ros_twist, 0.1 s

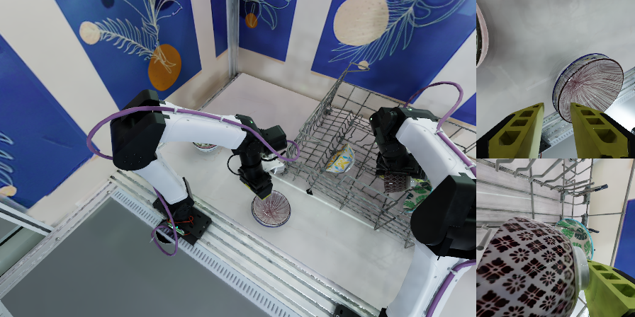R 421 -231 135, 20 -60 -78, -6 -80 60, 60. L 170 122 76, -9 -29 -95, -34 -89 30, 34. Camera -129 6 708, 49 31 -82, 54 -84 0

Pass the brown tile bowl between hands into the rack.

right_twist: {linear: {x: 0.000, y: 0.005, z: -0.001}, angular: {x: 0.01, y: -0.01, z: 0.04}}
right_gripper: {position: 0.042}
left_twist: {linear: {x: 0.000, y: 0.000, z: 0.000}, angular: {x: 0.02, y: 0.02, z: 0.00}}
left_gripper: {position: 0.033}
